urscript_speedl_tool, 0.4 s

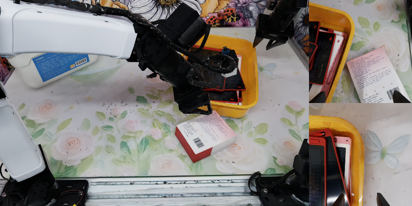R 345 422 628, -5 96 28, 97 11 -21, 41. L 118 406 381, 61 79 8, 4 6 -100, 82. Camera 547, -1 75 67, 100 1 0

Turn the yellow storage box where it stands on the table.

speedl(in_tool([0.005, -0.010, 0.011, 0.05, -0.32, 0.03]), a=5) # right
rq_move(144) # right
speedl(in_tool([0.031, 0.049, 0.058, -0.27, -0.19, 0.30]), a=5) # left
rq_move(33) # left
